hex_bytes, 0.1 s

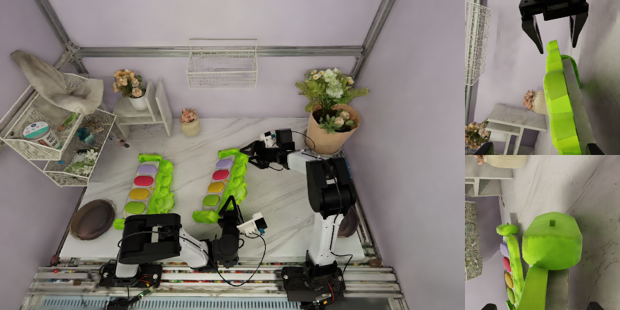R 51 790 581, -83 44 33, 44 89 -9, 61. L -1 760 347, 11 3 99, 26 96 -6, 61. Camera 894, -1 81 59, 100 1 0

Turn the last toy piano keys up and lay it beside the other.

7857ED7C77D584280E528800800800800800800525
